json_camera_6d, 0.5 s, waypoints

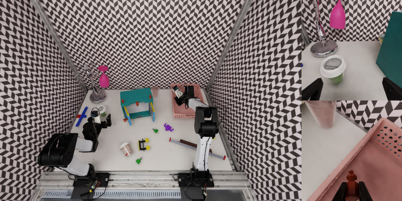R 211 -20 1048, -32 -10 94, 79 -58 21, 20. L -341 105 904, 5 -66 75, 100 2 -4, 93. Camera 878, -1 -64 -77
{"right": {"position": [0.211, -0.020, 1.048], "rotation": [-0.526, -0.809, -0.263, 0.787, -0.580, 0.210], "gripper": 0.020}, "left": {"position": [-0.341, 0.105, 0.904], "rotation": [-0.015, -0.750, -0.661, 0.999, 0.019, -0.044], "gripper": 0.093}}

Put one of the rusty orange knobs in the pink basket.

{"right": {"position": [0.240, 0.001, 1.079], "rotation": [-0.519, -0.837, -0.172, 0.832, -0.541, 0.121], "gripper": 0.008}, "left": {"position": [-0.341, 0.105, 0.904], "rotation": [-0.015, -0.750, -0.662, 0.999, 0.019, -0.044], "gripper": 0.093}}
